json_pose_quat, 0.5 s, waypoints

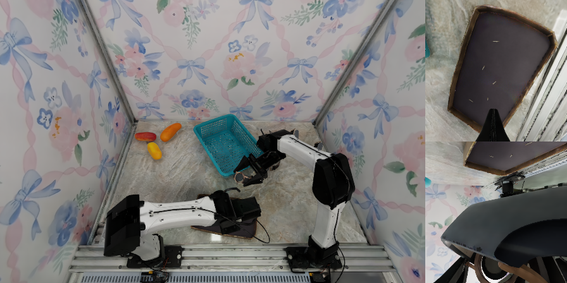R 250 -25 194, -46 83 -30, -88 -48 3, 67. L 118 28 123, 30 -15 -94, -93 -24 -26, 1. Camera -125 106 871, 63 -2 -77, 0 -100 2
{"right": {"position": [0.250, -0.025, 0.194], "rotation": [0.292, -0.691, 0.419, 0.512], "gripper": 0.067}, "left": {"position": [0.118, 0.028, 0.123], "rotation": [0.038, -0.770, 0.615, -0.165], "gripper": 0.001}}

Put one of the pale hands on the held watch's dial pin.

{"right": {"position": [0.201, 0.011, 0.185], "rotation": [0.265, -0.727, 0.350, 0.528], "gripper": 0.062}, "left": {"position": [0.129, 0.061, 0.200], "rotation": [0.055, -0.672, 0.646, -0.358], "gripper": 0.000}}
